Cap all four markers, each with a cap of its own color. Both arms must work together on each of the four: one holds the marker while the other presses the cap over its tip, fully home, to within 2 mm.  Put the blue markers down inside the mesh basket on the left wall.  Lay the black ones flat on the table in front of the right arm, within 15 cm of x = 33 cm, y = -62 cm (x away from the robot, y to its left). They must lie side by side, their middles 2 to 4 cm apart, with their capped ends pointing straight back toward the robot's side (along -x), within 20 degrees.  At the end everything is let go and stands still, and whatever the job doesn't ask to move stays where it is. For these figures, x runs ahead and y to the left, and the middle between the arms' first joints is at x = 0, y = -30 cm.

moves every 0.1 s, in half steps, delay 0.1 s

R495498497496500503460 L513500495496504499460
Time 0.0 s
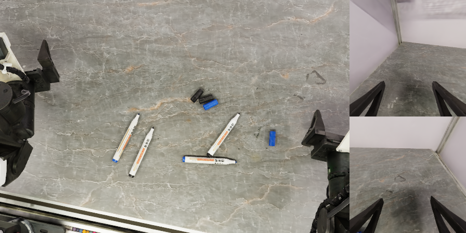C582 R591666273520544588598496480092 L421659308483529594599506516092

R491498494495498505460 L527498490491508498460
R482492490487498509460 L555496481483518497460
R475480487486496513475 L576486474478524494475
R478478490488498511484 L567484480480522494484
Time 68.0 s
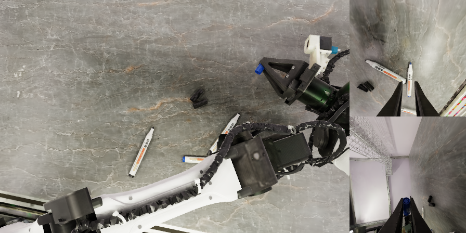C582 R548658301418513556510599492013 L533673250509600501497502400022

L502496502
L502496502
L502496502
L502496502
L502496502
L502496502
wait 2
L494516501499502504505
L487534498498504509505
L485552497497504513500
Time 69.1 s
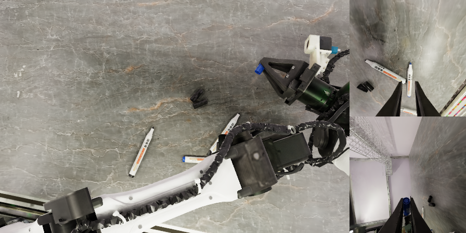C582 R548658301418513556510599492013 L533674250509600501497501400025

L482568493495504515500
L487566495495502515500
L485564495495502515500
L487556497495502513500
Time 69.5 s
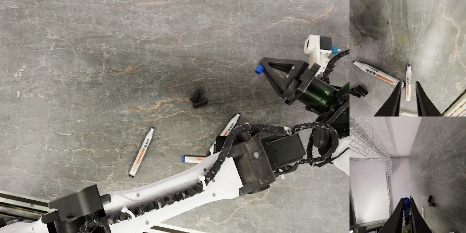C582 R548658301418513556510599492013 L531680249504600500497500400026

L487548498496502511500
L487546497496502511500
L487548495497502513500
L487548495497504513494
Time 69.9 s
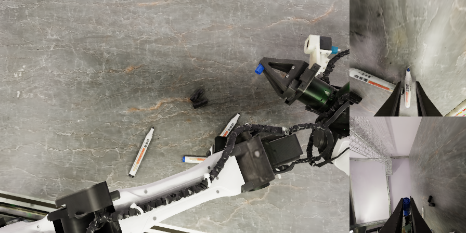C582 R548658301418513556510599492013 L530684249501600499497499400026

L485544495497502513494
L487532498498502509489
L489528498496502509492
L489524498498502509482
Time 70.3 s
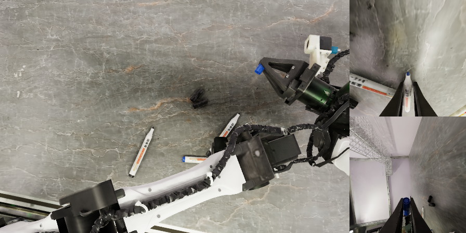C582 R548658301418513556510599492013 L530686249500600498497498400014

L489522496497502507486
L493510497499502504488
L494498499498502502488
L500468502501502496488
L505440505504502489490
L507438503504502489490
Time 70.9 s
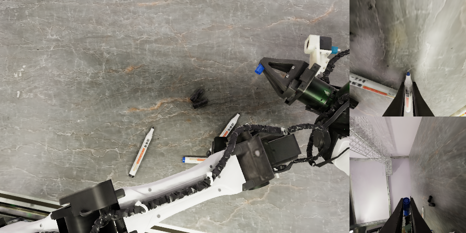C582 R548658301418513556510599492013 L530685249500600498497498400013

L507418507503498483490
L506412511500494480490
L499424515492482479490
L492438520485472478490
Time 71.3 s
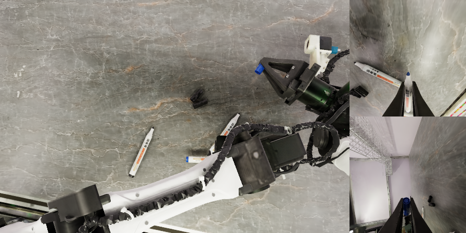C582 R548658301418513556510599492013 L532677249508600499498499400013

L487456525478464480490
L489466525476462481490
L494466522473462479490
L497462517473462477490
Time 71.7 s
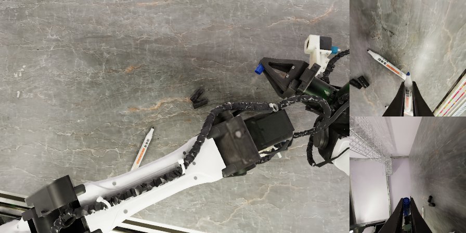C582 R548658301418513556510599492013 L529672254515598492515490402013

L499456516471462477490
L500452518470460475490
L500452520470460475490
L498454519470462475490
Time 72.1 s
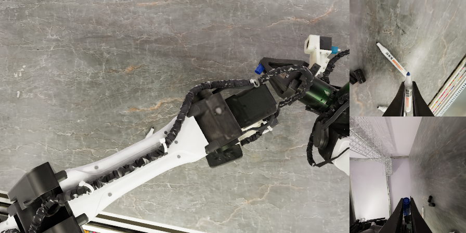C582 R548658301418513556510599492013 L527670257525595483533475409013

L500454518470462475490
L500454518469464476490
L500454518468464474490
L500452520468464474490
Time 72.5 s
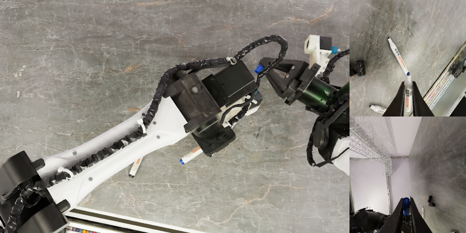C582 R548658301418513556510599492013 L525667261536590476548460422013

L500452520468466474490
L502448522468466472490
R483500497500496500490 L502448522466468472490
R467500497500492502490 L500448520466468472490
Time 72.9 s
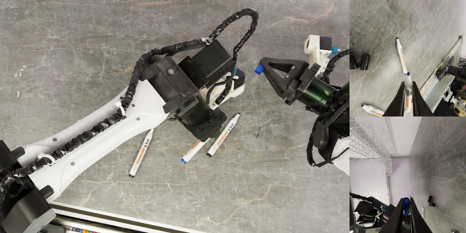C582 R548658301418513556510599492013 L522664266550581470559443443013

R443498491501484504490 L504448520468472474490
R428498488501480504490 L503450516472476475490
R424500487499478506490 L507450513477480476490
R443504489499482506490 L507456507483486479490
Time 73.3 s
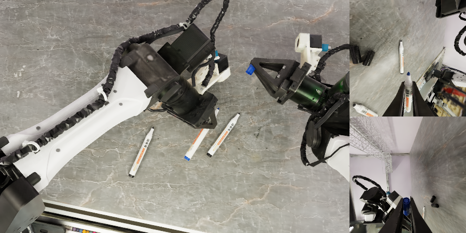C582 R539656300414511550510599495013 L521662269560573468562432461013

R456510486497488505490 L510458508486490482490
R466516484495490503490 L512462510489494484490
R465522481493492504490 L511464512491494484490
R467524480493492504490 L511468514493494485490
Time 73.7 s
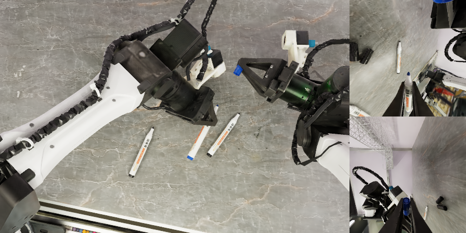C582 R535655299412509547509600497013 L521660270564569467562428469013

R471524479491494504490 L513470514495496485490
R476526481491494504490 L513472512495498487490
R478528480490496502490 L515476511496498489490
R479526478490498502490 L517480513498500488490
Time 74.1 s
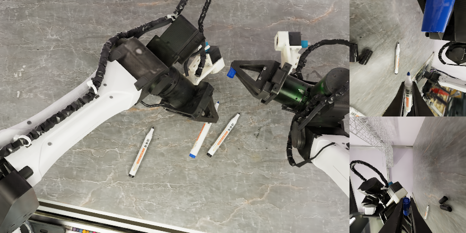C582 R532654297411508545508600498013 L522659271567566466561425473013

R479528478490498502490 L520482516498500488490
R484524481490498502490 L520484516500500490490
R489516488492500502490 L515488515500500490490
R492516489494500501490 L513494512498500492490
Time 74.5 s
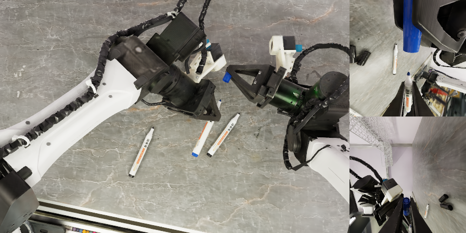C582 R530656296411509544508600497013 L523657272568565467560424474013

R492516489492500502490 L510496510498502492490
R492514489494498501490 L510496508498502492490
R492514491494498501490 L510496508498502492490
R492512491494498501490 L510496508499502494490
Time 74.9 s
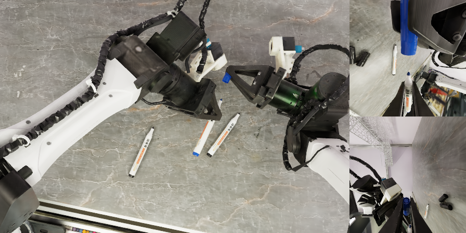C582 R530656295411509544508600496013 L523657272569565467559424474013

R495510495 L507496507
R497508496 L505496503
R500506500
R500506500
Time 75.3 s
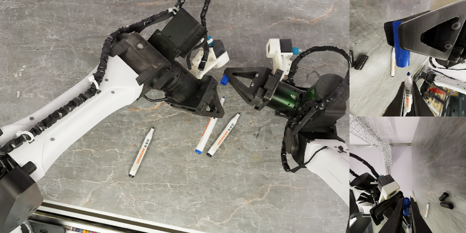C582 R529657295410509544508600495013 L524657273570563466557422474013

R500506500
R500506500
R500506500
R500506500
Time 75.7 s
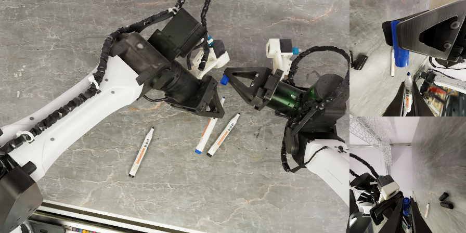C582 R529657295410509544508600495013 L524656273570563466557422474013

R500506500
R500504500
R500504500
R500504500
R500504500
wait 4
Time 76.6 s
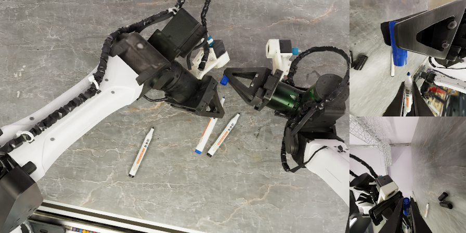C582 R529658294410510544508600494013 L524656273570563466557422474013

R507498493
R513496485
R513496483
R507492484
R506484489
R507480493506500501490
